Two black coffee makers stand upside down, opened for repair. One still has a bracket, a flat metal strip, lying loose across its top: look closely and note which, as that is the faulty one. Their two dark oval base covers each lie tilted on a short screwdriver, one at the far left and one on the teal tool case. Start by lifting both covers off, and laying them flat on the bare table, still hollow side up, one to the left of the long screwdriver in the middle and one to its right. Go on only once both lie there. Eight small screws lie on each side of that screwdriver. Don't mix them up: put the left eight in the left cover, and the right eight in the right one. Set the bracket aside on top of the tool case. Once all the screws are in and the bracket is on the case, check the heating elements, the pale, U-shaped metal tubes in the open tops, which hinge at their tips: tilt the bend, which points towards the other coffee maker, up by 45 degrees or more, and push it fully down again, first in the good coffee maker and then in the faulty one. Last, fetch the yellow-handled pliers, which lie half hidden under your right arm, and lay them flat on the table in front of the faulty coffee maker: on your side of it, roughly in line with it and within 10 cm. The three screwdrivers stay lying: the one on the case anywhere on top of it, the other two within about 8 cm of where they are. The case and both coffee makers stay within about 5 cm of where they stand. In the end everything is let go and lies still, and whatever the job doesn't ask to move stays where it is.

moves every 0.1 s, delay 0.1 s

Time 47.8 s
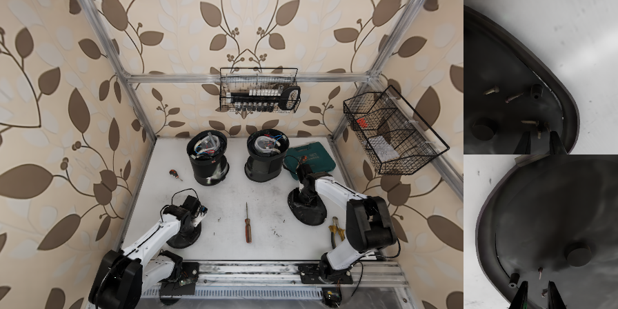C552 R577724340500600500598500479015 L451724306499600501582501443017

R499494497498503500500 L502492498499495500500
R497479497499507500500 L503478500499491500500
R480472486501514500500 L525471503500482500500
R464467474502519500500 L546469507501475499500
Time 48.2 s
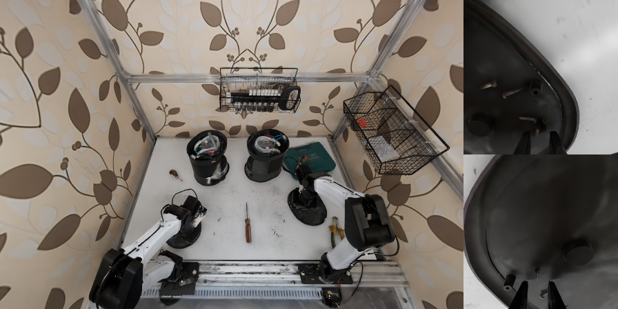C552 R576723339500600498596499473015 L452721307499600500586501448017

R450476460502522500506 L563482506500469500506
R448489452500526500506 L566495506498462500506
R466509459497526500500 L549511505498464500500
R481520474498524500500 L533519507501468499500
